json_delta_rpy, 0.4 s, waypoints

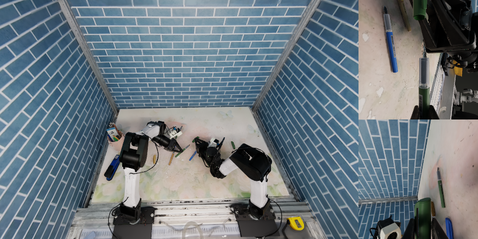R 389 -44 96, 91 37 -16, -13 -11 -99, 17. L 317 64 100, -33 -83 -44, -38 -31 87, 10. Camera -107 86 906, 64 -2 -77, -3 -100 0

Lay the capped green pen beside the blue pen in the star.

{"right": {"position": {"x": 0.1, "y": 2.0, "z": 4.0}, "rotation": {"roll": 1.1, "pitch": -0.9, "yaw": 0.2}, "grip": 0.00}, "left": {"position": {"x": -2.0, "y": 0.1, "z": 2.0}, "rotation": {"roll": -0.5, "pitch": 1.1, "yaw": 0.3}, "grip": 0.00}}
